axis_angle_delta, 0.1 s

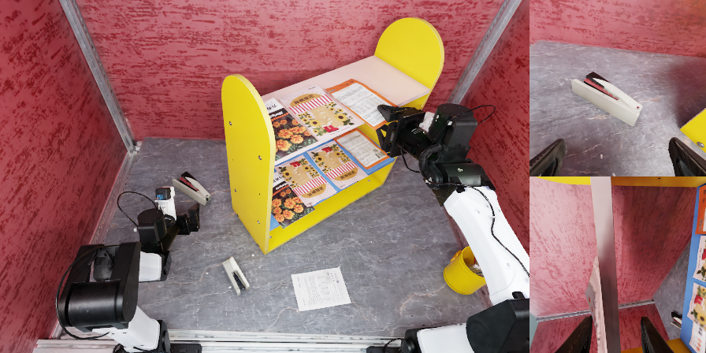R 446 -217 402, 90 38 -19, -19 -5 -98, 41. L 388 305 94, 94 -13 -32, -8 -99 15, 88. Camera -133 64 871, 64 -1 -77, 1 -100 2

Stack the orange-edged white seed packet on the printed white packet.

right position: -0.8 -0.3 1.8; rotation: 0.02 -1.00 0.03 2.2; gripper: 4.2
left position: 0.0 0.0 0.0
